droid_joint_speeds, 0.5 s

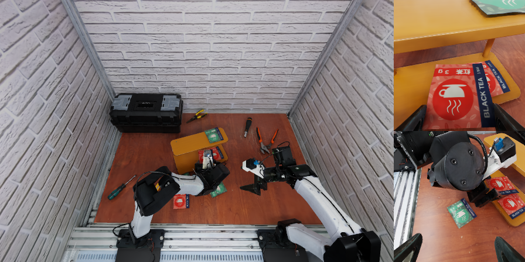R joints 10 62 47 -49 -50 -58, 208 -140 186, 15 80 -58, 98 -19 -1, 89. L joints -57 111 57 8 -51 -40, 342 11 74, 88 5 -47, 7 -100 3, 77. Camera -115 62 931, 61 0 -79, 0 -100 0

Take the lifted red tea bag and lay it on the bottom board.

[0.00, 0.00, -0.01, 0.00, -0.01, 0.00, 0.00, 0.05, 0.11, 0.05, 0.05, -0.01, -0.02, 0.18]
